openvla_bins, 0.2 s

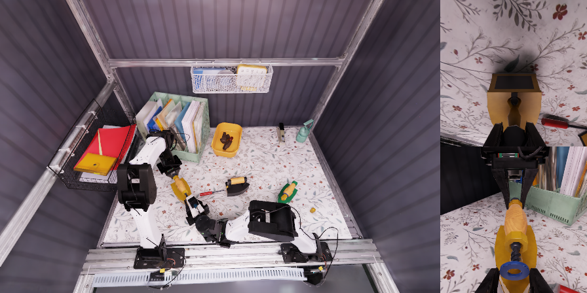R -139 246 813, -57 -55 61, 82 -44 36, 26. L -228 142 890, 10 73 68, 82 -44 36, 21. Camera 883, 0 -63 -78

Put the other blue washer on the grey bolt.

128 128 128 128 128 128 62 128 128 128 128 128 128 29
